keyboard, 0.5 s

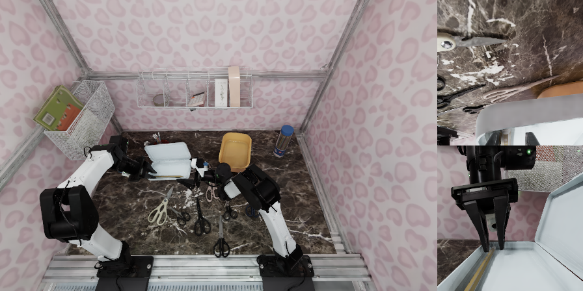R -167 713 450, -98 -17 11, 12 -7 99, 86. L -296 731 442, 57 81 15, 6 -23 97, 16. Camera 885, -1 77 64, 100 1 0

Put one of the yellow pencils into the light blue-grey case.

R> x14 L> a1 r3
